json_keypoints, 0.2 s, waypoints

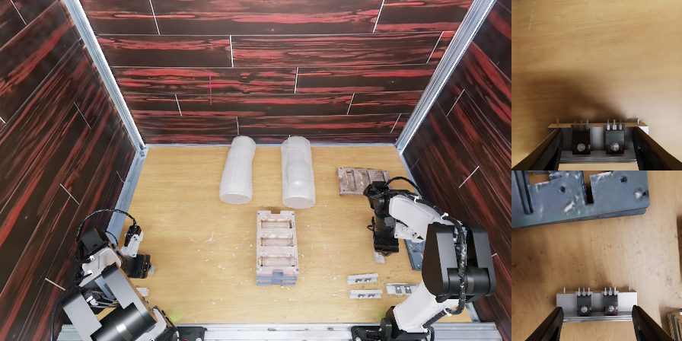R 262 -357 48, -8 -30 -95, -98 18 2, 62. L 202 435 24, 33 -2 -94, -6 -100 0, 61. Camera -111 57 890, 63 0 -78, 0 -100 -1
{"right": {"points": [270.8, -320.1, 162.3, 302.0, -364.1, 47.5, 221.2, -349.2, 49.2]}, "left": {"points": [162.9, 437.7, 137.3, 199.8, 394.3, 24.1, 204.3, 475.6, 23.7]}}

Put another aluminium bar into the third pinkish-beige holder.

{"right": {"points": [270.8, -320.8, 162.2, 302.1, -366.3, 48.0, 221.5, -351.1, 49.3]}, "left": {"points": [163.0, 437.8, 137.4, 199.9, 393.8, 24.3, 204.5, 475.9, 23.8]}}
